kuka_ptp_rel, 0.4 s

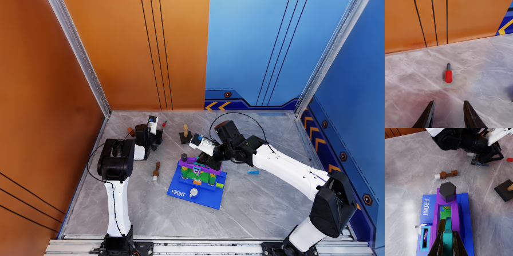R joints 40 94 77 -33 -24 -24, 288 27 196, 20 69 -70, 96 -28 0, 10. L joints -1 130 68 38 13 5, 572 247 45, 89 -26 -38, -28 -96 0, 39. Camera -135 49 872, 66 1 -75, 1 -100 -1

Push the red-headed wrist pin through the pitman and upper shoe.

R: GRIP(0.0)
L: PTP_REL {A1 -0.57, A2 4.41, A3 6.04, A4 -2.33, A5 -0.56, A6 -0.32}
L: GRIP(38.4)
